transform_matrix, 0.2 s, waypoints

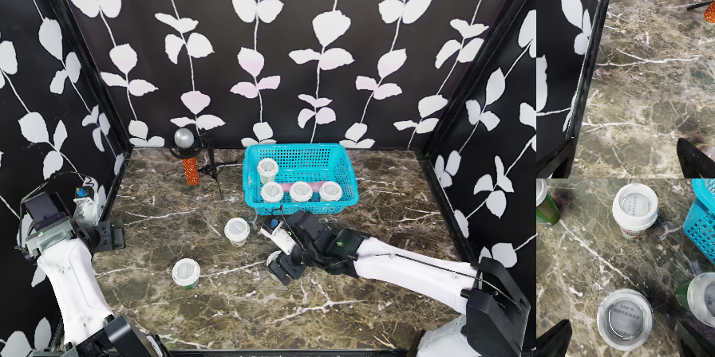R 240 17 125, 35 47 -81, 80 -59 0, 93. L 258 455 190, 56 10 -82, 18 -98 0, 93. Camera -124 67 879, 64 -2 -77, 0 -100 2
right matrix: 0.479 0.805 0.351 0.240 0.653 -0.594 0.471 0.017 0.587 0.004 -0.809 0.125; gripper: 0.093
left matrix: 0.810 0.180 0.558 0.258 0.150 -0.984 0.100 0.455 0.567 0.003 -0.824 0.190; gripper: 0.093

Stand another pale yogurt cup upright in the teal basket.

right matrix: 0.505 0.799 0.326 0.242 0.672 -0.601 0.432 0.014 0.541 0.001 -0.841 0.086; gripper: 0.094
left matrix: 0.810 0.181 0.558 0.258 0.151 -0.983 0.100 0.454 0.567 0.004 -0.824 0.190; gripper: 0.094
